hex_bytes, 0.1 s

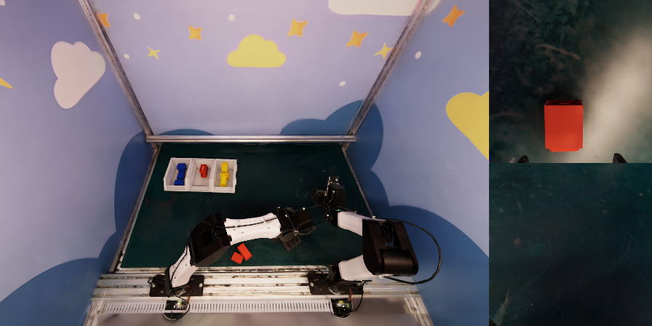R 393 846 486, 20 62 76, 97 1 -26, 97. L 179 846 276, 23 96 14, 53 0 -85, 53. Camera 908, 0 78 63, 100 0 0

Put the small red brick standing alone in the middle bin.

8008008008008008000167FB80083A8017F980A723
